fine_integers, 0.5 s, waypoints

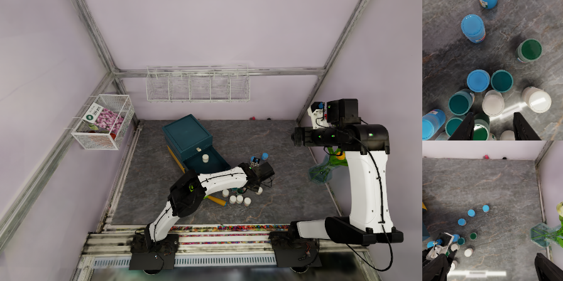R 287 -301 390, 64 0 -77, 0 -100 0, 89. L 249 -131 84, 39 -18 -91, -43 -90 -1, 43. Camera -126 70 891, 62 -2 -78, -2 -100 1
28736,-30122,39038,29541,90,10597,8920,24890,-13093,8433,29092,-6592,6488,4307

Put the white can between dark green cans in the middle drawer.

28730,-30120,39036,29536,72,10599,8920,24959,-13058,3487,29117,-6506,6491,4260
